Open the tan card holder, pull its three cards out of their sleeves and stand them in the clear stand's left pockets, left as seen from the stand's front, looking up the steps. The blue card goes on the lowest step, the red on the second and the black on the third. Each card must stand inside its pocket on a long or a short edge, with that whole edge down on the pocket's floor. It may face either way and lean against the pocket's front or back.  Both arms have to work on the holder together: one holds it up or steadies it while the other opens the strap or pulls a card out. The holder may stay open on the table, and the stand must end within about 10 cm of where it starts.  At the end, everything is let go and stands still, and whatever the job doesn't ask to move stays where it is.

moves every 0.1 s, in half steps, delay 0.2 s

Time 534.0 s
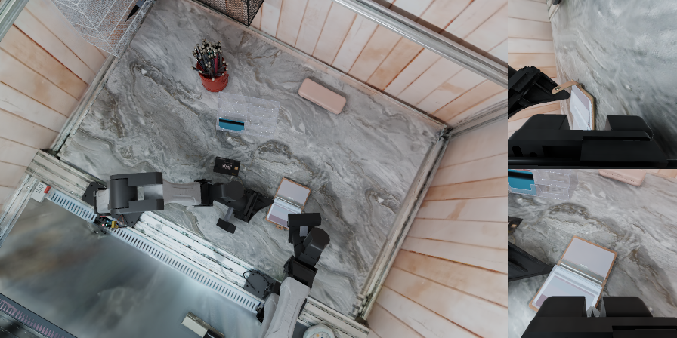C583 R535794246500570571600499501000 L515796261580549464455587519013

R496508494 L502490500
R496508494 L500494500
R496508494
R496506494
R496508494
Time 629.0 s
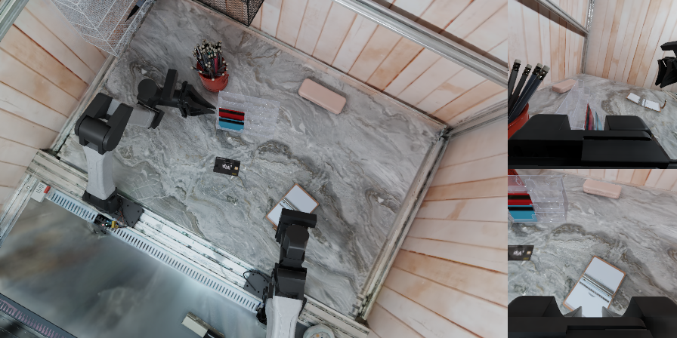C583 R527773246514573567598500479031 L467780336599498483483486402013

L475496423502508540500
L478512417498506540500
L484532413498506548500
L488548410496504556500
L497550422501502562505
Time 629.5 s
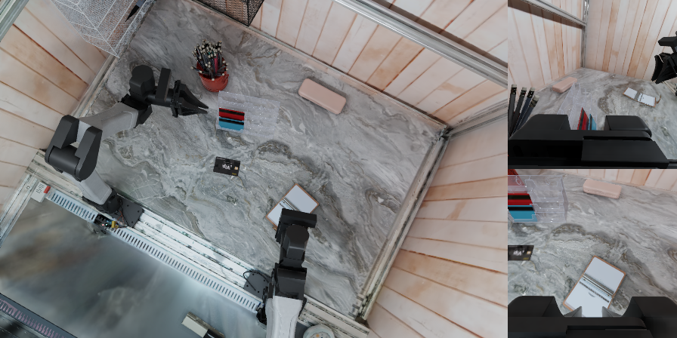C583 R527773246514573567598500479031 L464770329597514482483491402013

R498500500500498500500 L501540436507502562505
R492498498500486500500 L504538450513502563508
R488498495500474500500 L500540456513500565500
R486496493500470500500 L496542456515498565508
R484494491500468500500 L492542458515498565500
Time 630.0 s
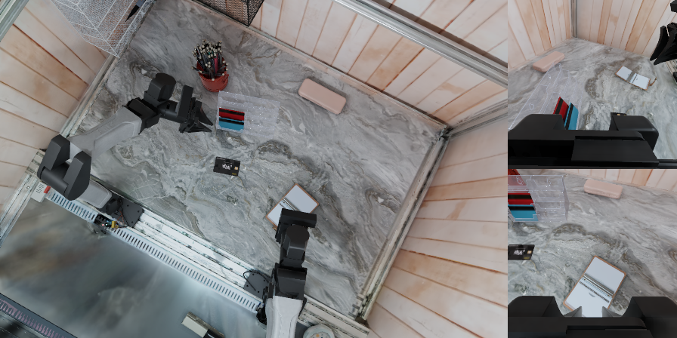C583 R527773246512573568598500482031 L469774317586546480483489402023

R484492491500468500500 L492538458515498565508
R484492491500468500500 L496534462515500563500
R486488491502468500500 L498536464515500563508
R484484493502466500500 L494546460511500566500
R486480495504468500500 L488550458509498568508
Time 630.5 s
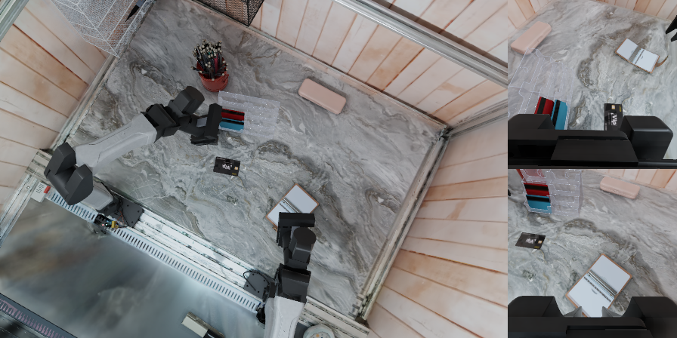C583 R526774244502574568600501496031 L473774309568571484483495402033

R486478497506466500500 L488546456511498568500
R488478499506468500500 L488540456511498568508
R488480499504470500500 L488534456511500566500
R492480500504482498500 L486532459511500566508
R498482504504492498500 L484530459513500567500
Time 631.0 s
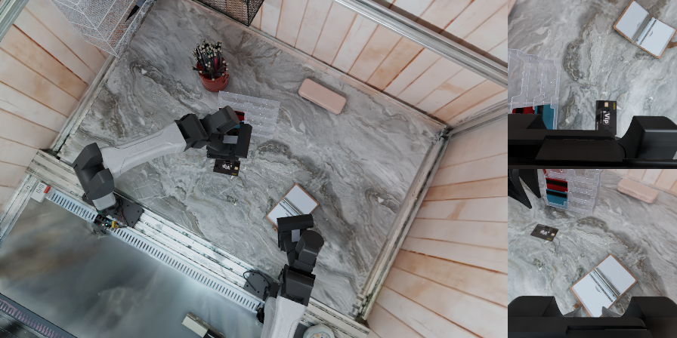C583 R525773242490573567599502513031 L479778300537592491481498402047

R500484504 L488534458513500563508
R500484504 L494536458513502558505
R500484506 L495542466508502546508
R500484506 L495546474506502536505
R500484506 L493544482505502528500
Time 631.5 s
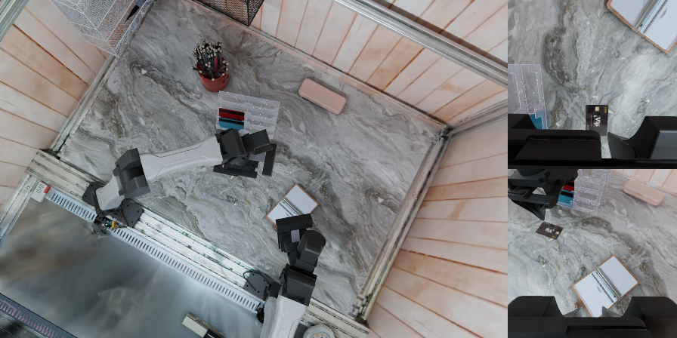C583 R525772242488573567599502516031 L486781292510599497478500402058

R500484506 L492544490503500520507
R500486504 L492544494503500514507
R498492502 L490542496501500512500
L492546494500502510500
L492550494500502510500
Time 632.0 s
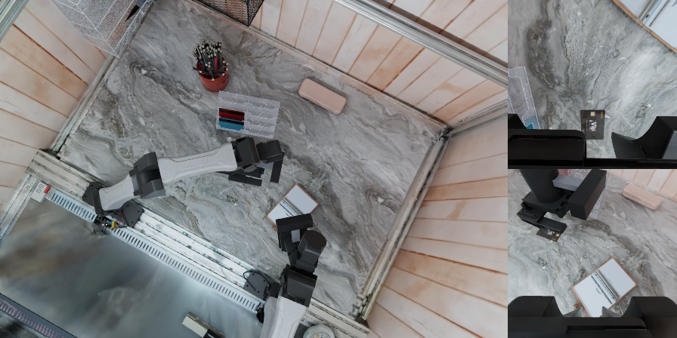C583 R525771243488572568599501517031 L486784291502600499478500402069

L492554494500502510500
L496554494500502508500
L498548494500502508500
L496544494500502508500
L496538494500502508500
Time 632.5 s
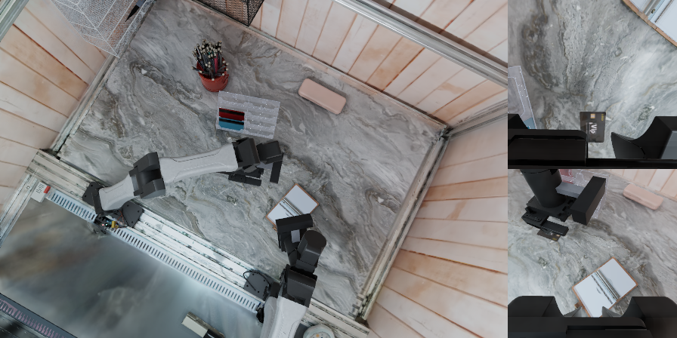C583 R525771243488573568599501517031 L486787291501600499479500402068

L494536494500502508500
L494534494500502508500
L492534492500502508500
L492530492498502508500
L496520494498502506500
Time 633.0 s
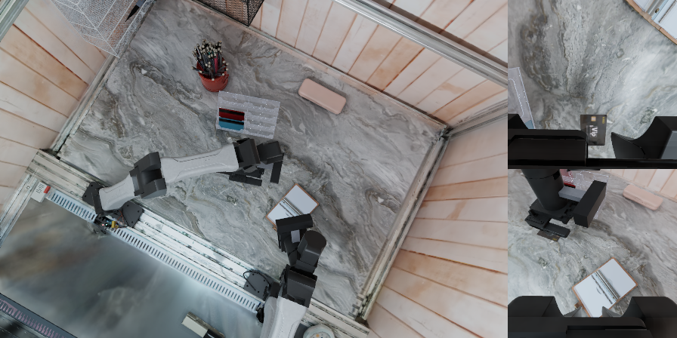C583 R525771243488572568599501517031 L486790291501600500478500402068

L500508498
hold
L504492502
L502492502
L502492502
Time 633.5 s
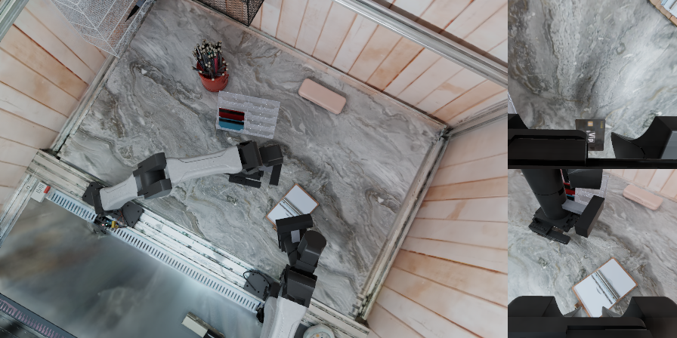C583 R525771243488572568599501517031 L485793290497600499478498403068

L502492502
L502492502
L504492500
L504492500
L502494500
L500496500
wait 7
L500506498
L502514498
L502520498
L504524498
L504526498
L504528498
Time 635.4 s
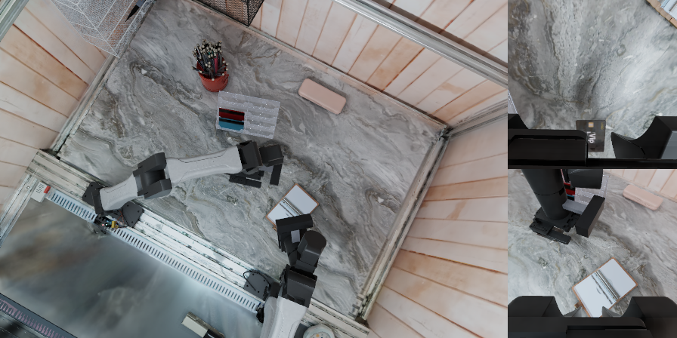C583 R525771243488572568599501517031 L485794290498600499478499403068

L502530498
L500532498
L502526498
L502522498
L502518498
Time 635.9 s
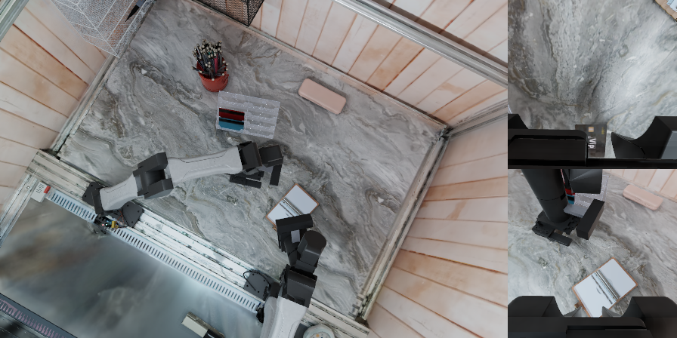C583 R525771243488572568599501517031 L485796290498600499478499402068

L500518498
L500518498
L500518498
L498518496
L498518496
L496516496
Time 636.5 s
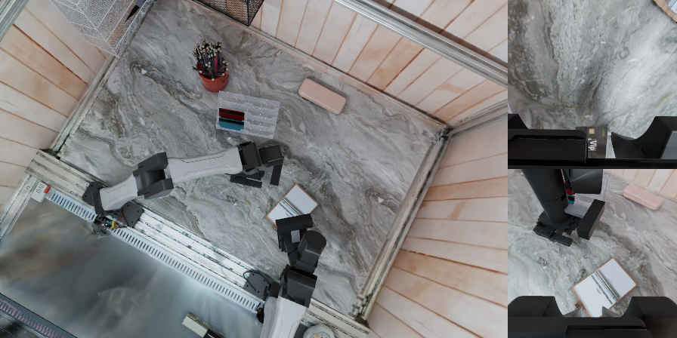C583 R525771243488572568599501517031 L486796291499600500478500402068

L498512498
L498508500
L498506500
hold
hold
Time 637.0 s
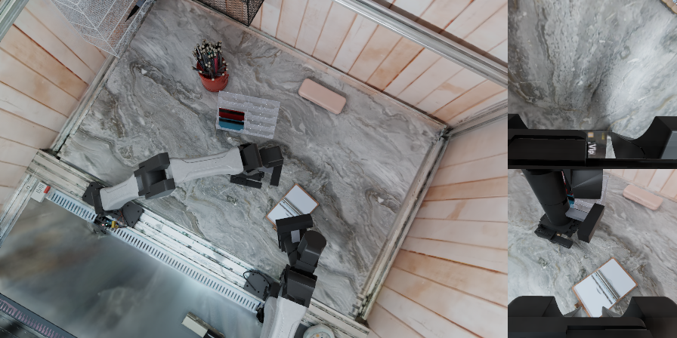C583 R525771243488572568599501517031 L486798290498600499477499403068

L498502500500498500487
L498502500500498500487
hold
hold
hold
hold
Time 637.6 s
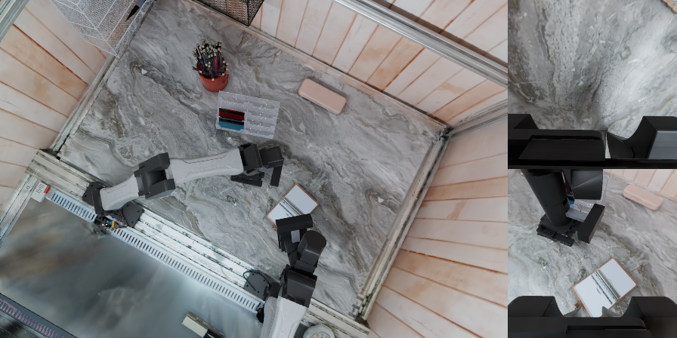C583 R525771243488572568599501517031 L486798290498600500477500403055

hold
L498502498500498502490
L498502498500498502490
L498502498498498502494
L498502498498498502495
L498500498498498502495
L498500498498500502495
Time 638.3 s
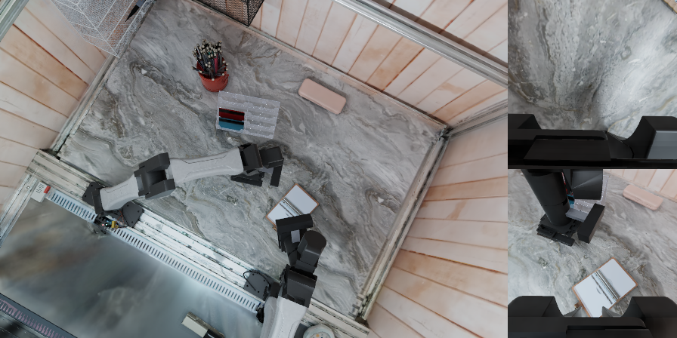C583 R525771243488572568599501517031 L486798290498600500478500403051

L498500498498500500505
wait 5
L500496498
L500490498
L500486498
L502480498
L504468500
L504454502
L506456506
L510464510506500496500
L508472510508500496500
L511476512508500494500
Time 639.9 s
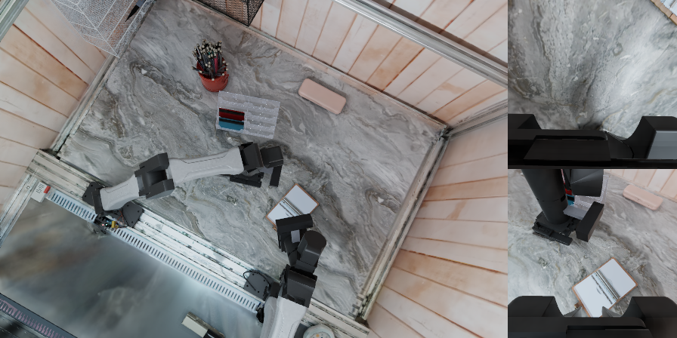C583 R525770243488572568599501517031 L485795289496600497478496403051

L511480512508500494500
L511478514508500494500
L511480512508500494500
L510482510506500494500
L506484508506500496500
L504486506
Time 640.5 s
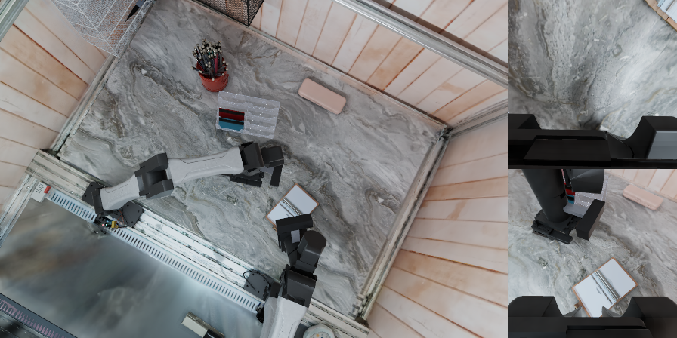C583 R525770243488572568599501517031 L485794289496600498478497403051

L504488504
L502490502
L504490502
L504490500
L504490500
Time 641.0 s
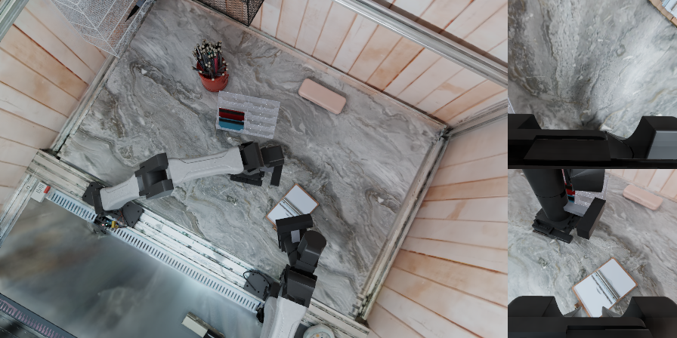C583 R525770243488572568599501517031 L485794290496600499478499402051

L502490500
L502494500
hold
hold
hold
hold
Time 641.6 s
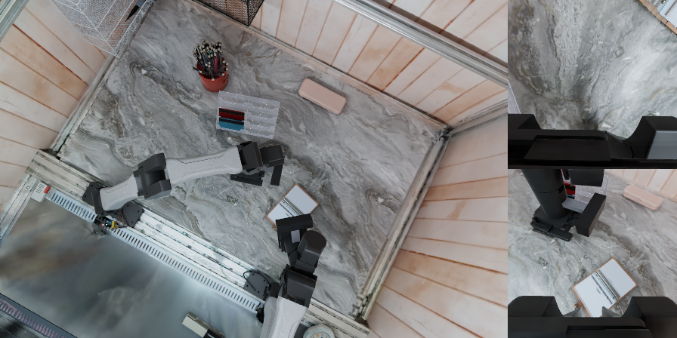C583 R525770243488572568599501517031 L486792290498600500478499402051

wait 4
L498480504506488490500
L498456508513478479500
L496434510519468471500
L501418514524464463500
L507422520526460461500
L505434524526458463500
L507450530524458465500
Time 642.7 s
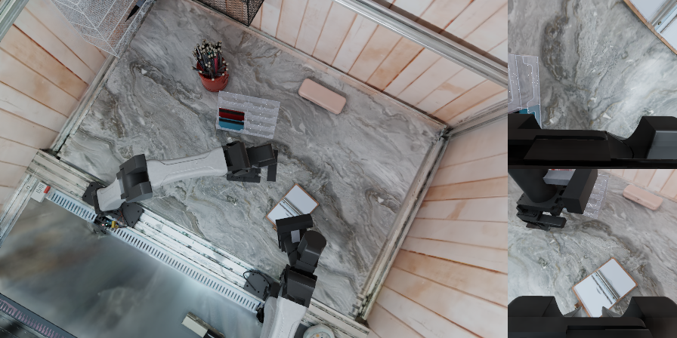C583 R525770243488572568599501517031 L484781291512599509493510401051

L505458534525460467500
L504462540525460467500
L506460546524458465500
L506462552524458465500
L507464558524458463500
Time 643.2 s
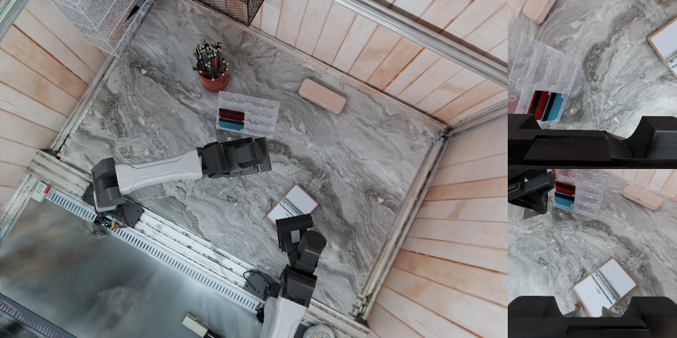C583 R525770243488572568599501517031 L485770296529591529520523405051

L505468564524458465500
L501470570524458465500
L503472572526458465500
L503474572526458463500
L503474572526458463500
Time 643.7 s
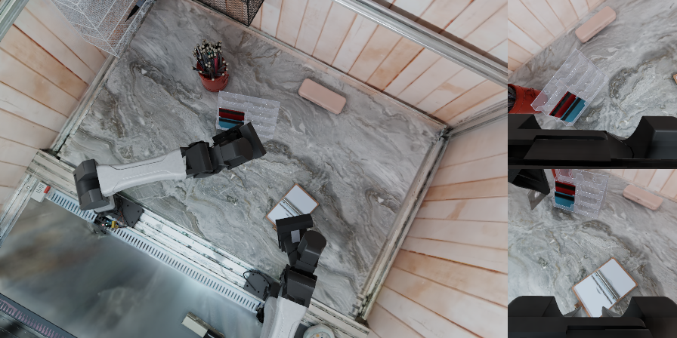C583 R525770243488572568599501517031 L485762305539578549547529417051

L503472574526458463500
L501470576526458463500
L499468576526458463500
L497468574524458461500
L495468572524458461500
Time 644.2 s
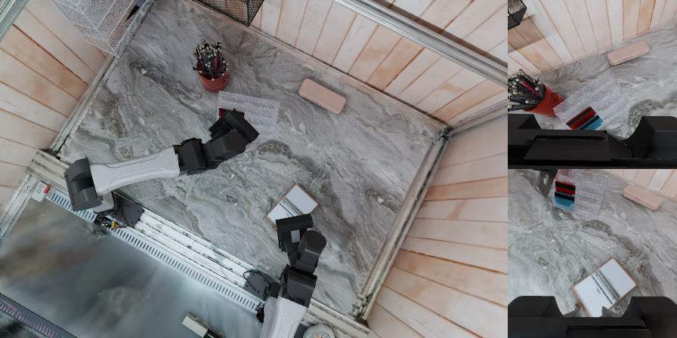C583 R525770243488572568599501517031 L486757318539558571573527438051

L495468572524460461500
L493468570526460463500
L493470570526458463500
L493474570524458463500
L494488552517468475500
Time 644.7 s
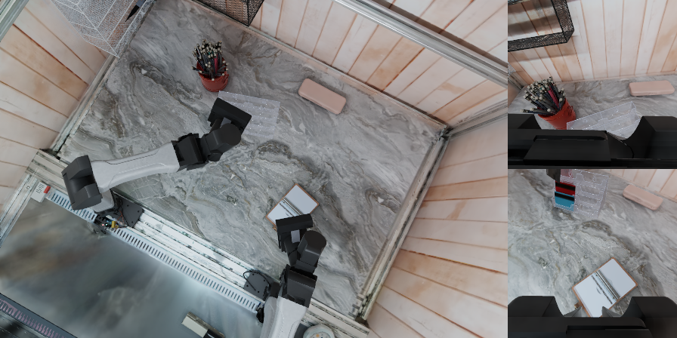C583 R525770243488572568599501517031 L486751330532538587590515460051

L494510548515472479500
L498528544511474485500
L498538538508480492500
L495550530504486498500
L495554520502490502500
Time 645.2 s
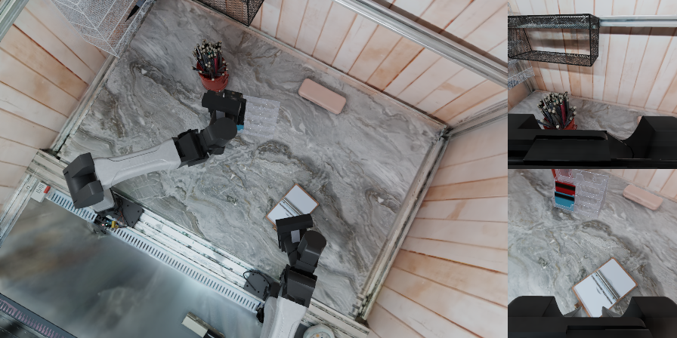C583 R525770243488572568599501517031 L486745338524523594597502475051

L495556516500492504500
L497560514498494506500
L497562512498496508500
L495562512496496510500
L500500500500500500500
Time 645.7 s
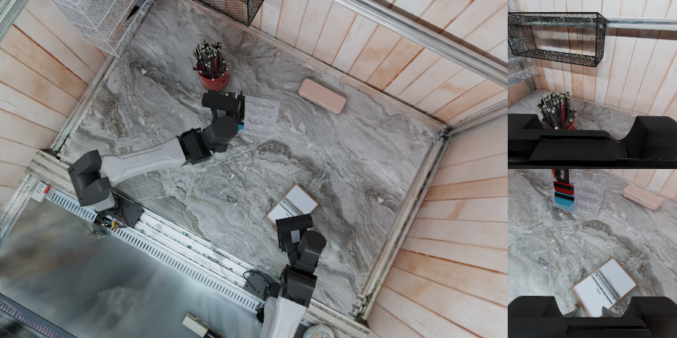C583 R525770243488572568599501517031 L486747340521520596598499479045

L500500500
hold
hold
R516490491516498503500 L492520506496496502507
R531482485532496507500 L485538513490492502507
R541476476546494508500 L479552519488488505510
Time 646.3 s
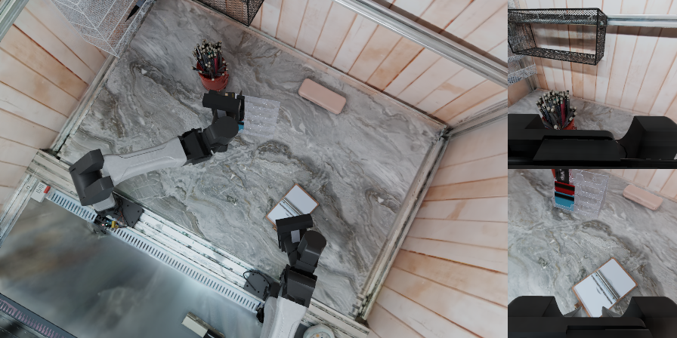C583 R525770243488572568599501517031 L486748340520520596598499480046

R525484477548484510500 L475564523486488509506
R497492488536476510500 L481560519488490511500
R478500497522476509500 L485566517489492513506
R466508501508478510500 L487568517489492515506
R474516497500488510500 L487566517489492515500
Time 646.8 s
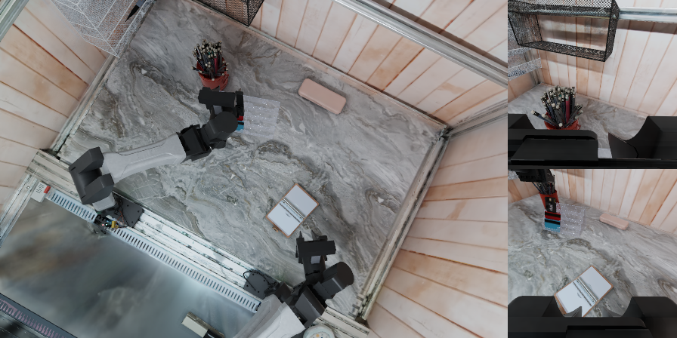C583 R537763239492550586599497511031 L483752343516524596599496485061

R480520493496494510500 L489556515491494512500
R484520493494496510500 L491550512492494510507
R484522493494496510500 L493546512492494510508
R484520493494496510500 L493548512492494510500
R484520495496496510500 L491552514493494512500
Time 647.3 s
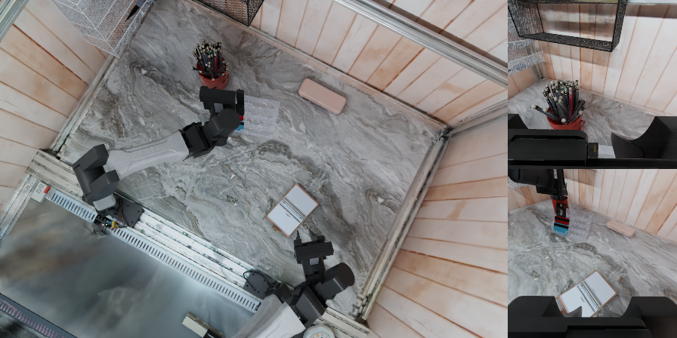C583 R535763239488548587599497515031 L482757345512528595599497488074

R484518495496498510500 L487552515493494512500
R486518495496498508500 L489550513493494512500
R490512494496498506500 L490544510494496510500
R494506498 L492538506494496510500
L494534506494498510500
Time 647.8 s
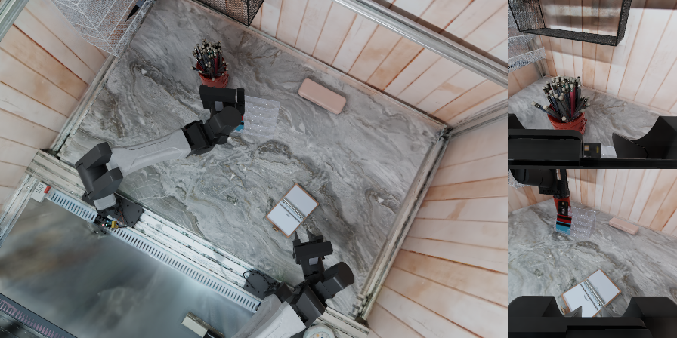C583 R534765239485549586599500517031 L480760346510530595600499490072

L494534506494498510500
L494534506496498510500
L496532506496498508500
L496530504496498508500
L496520502496498506500
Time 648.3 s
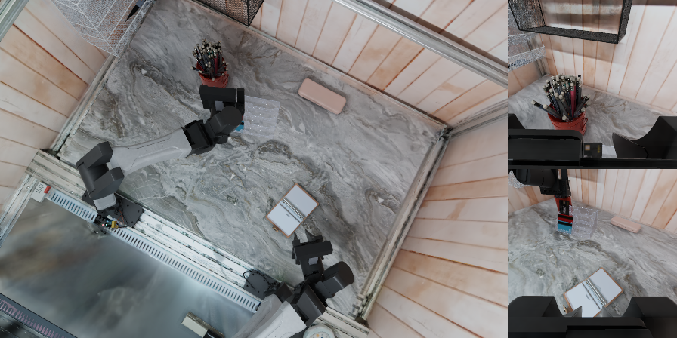C583 R533766238485550585599501517031 L480762347509531595600500491072

L498506502
L500496502
L500494500
hold
hold
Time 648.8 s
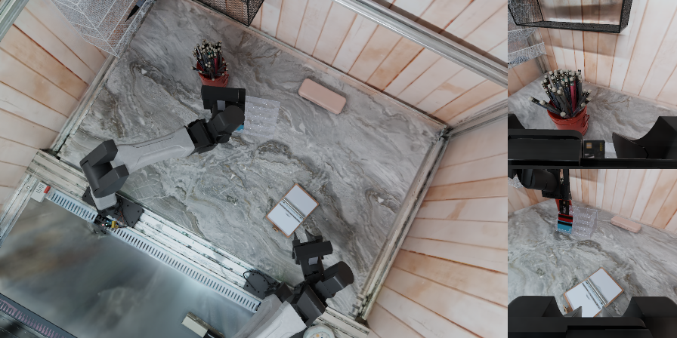C583 R533766238485550585599501517031 L480764347507533594600503491072

hold
L498510502
L498518504500498500500
L496524506
L498528504
L498530504
L498532500
L498530500
L498530500
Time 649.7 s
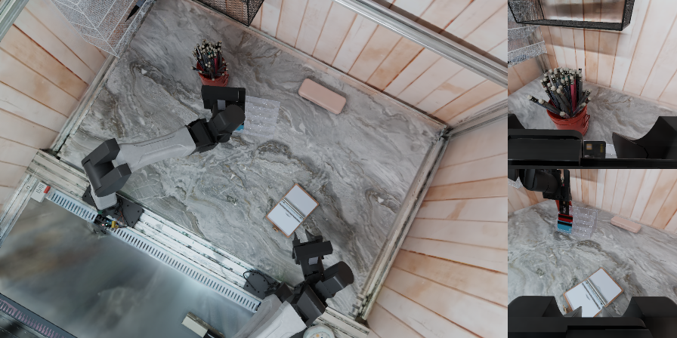C583 R533766238485550585599501517031 L480766348506532594600503492072

L498528500
L498526500
L496522498
L496520498
L496516498
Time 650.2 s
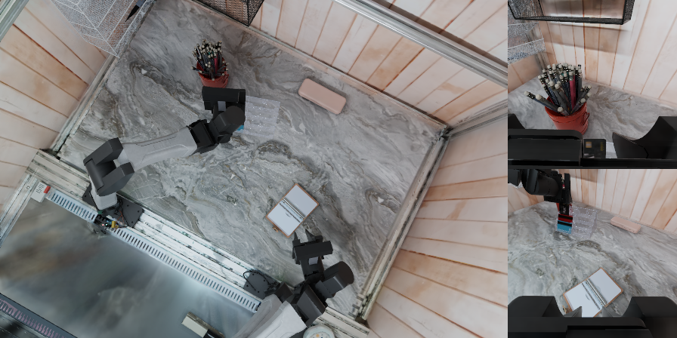C583 R533765239485550586599501517031 L480769348507532594600503492072

L496516500
L498516500
L498514498
L498510500
L500504500
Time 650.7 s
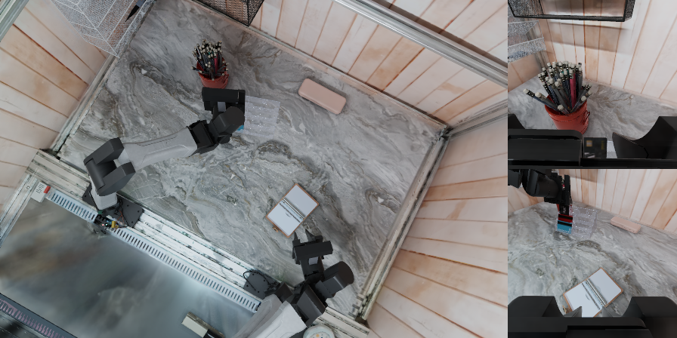C583 R533765239485550586599501517031 L480770348506532594600502492072

hold
hold
hold
L500500500500498500486
L500500500500498500486
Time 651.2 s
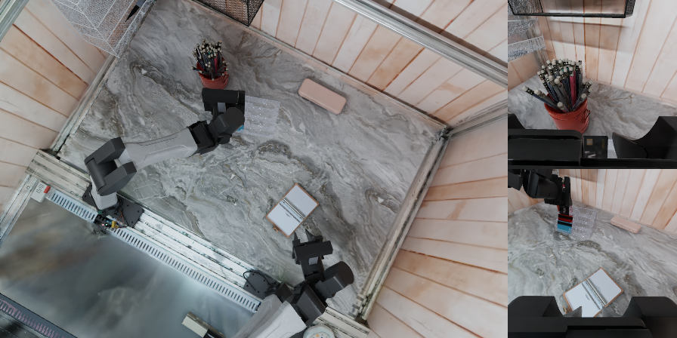C583 R533765239485550586599501517031 L479771348506532594600503492072

hold
hold
L502496500
L502496500
L502496500
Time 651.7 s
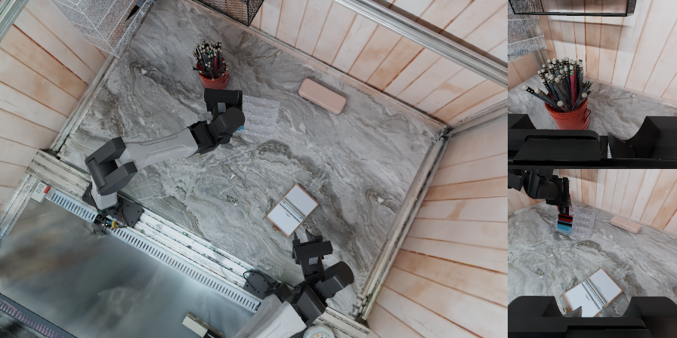C583 R533765239485550586599501517031 L479771348506532594600502493058

L502496500
L502496500500500500487
L502498500500502500487
L502498498500502500494
L500500498500502500495
L500500498500502500495
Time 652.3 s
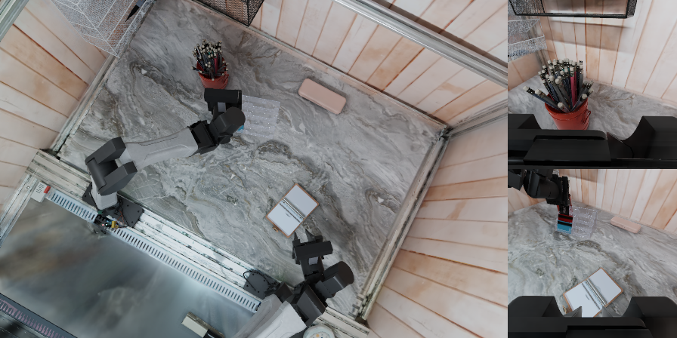C583 R534766238485550586599501517031 L479771348505532594600502493051

L500500498500502500505
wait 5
L506486500506502500500
L510472504512504497500
L516458501520508495500
L518448501526510493500
L522444493530512493500
L526440489530514491500
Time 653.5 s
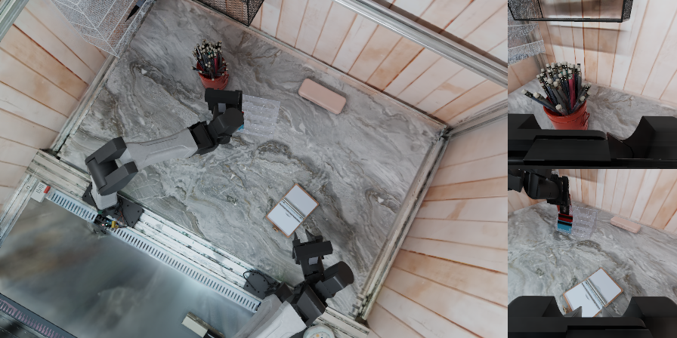C583 R534766238485550586599501517031 L480770348508528596600504491051

L526442489526512491500
L524446491522510491500
L518452495516506491500
L510462498510502492500
L506472498506502494500
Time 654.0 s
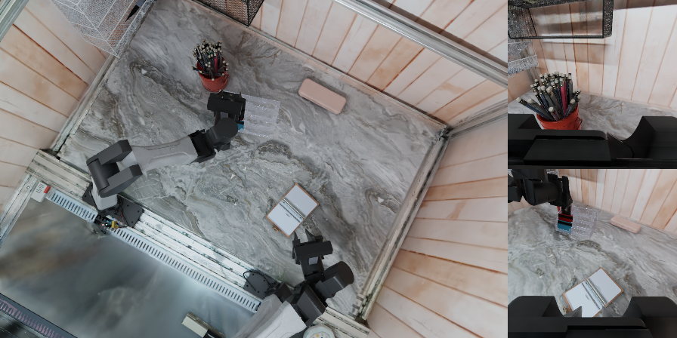C583 R534766238485550586599501517031 L484766346517515597598505483051

L502480498
L502482496
L502482496
L502482498
L502484498
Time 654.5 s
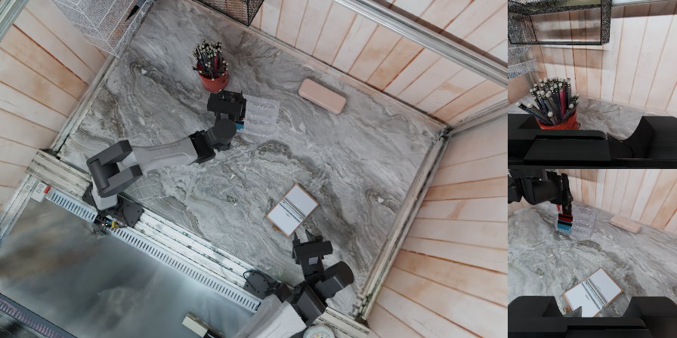C583 R534766238485550586599501517031 L484765347517513598598504482051

L500486498
L502492498
hold
hold
L500504500
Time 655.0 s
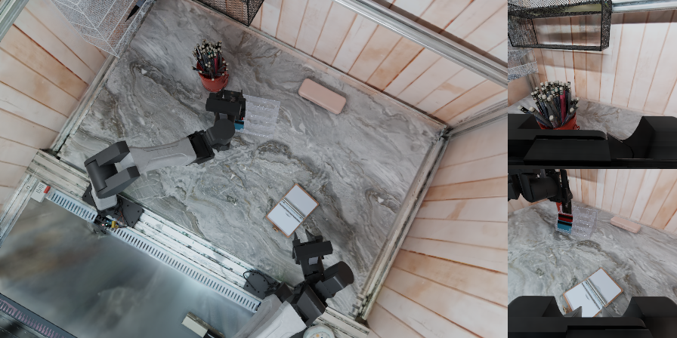C583 R534766238485550586599501517031 L485762346518512598598502482051

L498504500
L498504500
L500504500
hold
L500504500
L498504500
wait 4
L500512500
L500520498
L500524498
L502526498
L504528500
L506530500
L506530500
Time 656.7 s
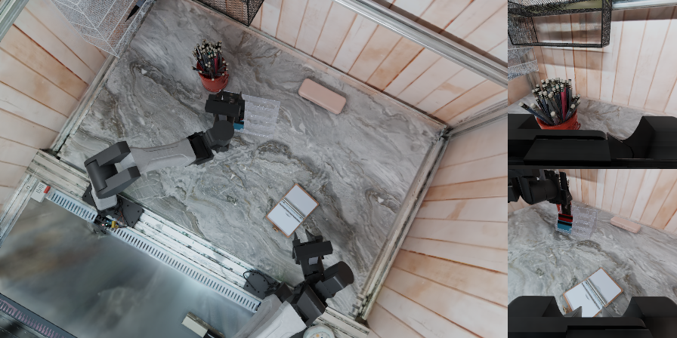C583 R534766238485550586599501517031 L484764346518512598598502482051

L506534498
L506536498
L504534500
L504530500
L504526500
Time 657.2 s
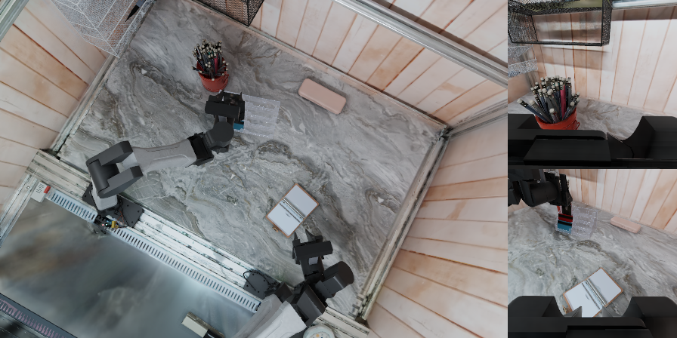C583 R534766238485550586599501517031 L484766345518511598598501481051

L504522502
L504522502
L504524500
L502520500
L502512500
